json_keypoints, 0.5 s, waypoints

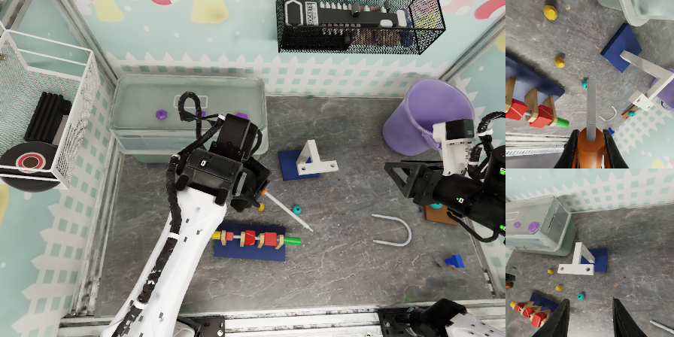R 320 -155 311, 71 35 -62, 19 -93 -30, 40. L 316 121 212, 20 -45 -87, 67 -58 46, 18. Camera 127 179 750, 40 -8 -91, -4 -100 7
{"right": {"points": [234.8, -196.4, 384.7, 313.8, -126.9, 319.7, 325.3, -182.6, 301.6]}, "left": {"points": [291.5, 175.1, 316.2, 328.5, 110.2, 220.3, 303.1, 132.3, 203.1]}}

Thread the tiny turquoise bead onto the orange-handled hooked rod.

{"right": {"points": [244.8, -250.5, 376.2, 317.3, -188.3, 297.7, 323.8, -245.5, 281.2]}, "left": {"points": [298.1, 165.9, 289.8, 307.0, 94.1, 193.5, 291.4, 104.5, 186.5]}}
